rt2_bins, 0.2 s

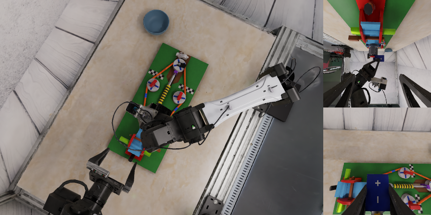R 399 44 177, 66 0 -75, 1 -100 1, 40. L 396 203 214, 1 -83 -56, 100 1 0, 92. Camera 318 72 845, 6 -12 -99, -89 -46 0

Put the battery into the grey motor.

0 127 127 128 128 129 128 104 128 128 128 128 128 128 0
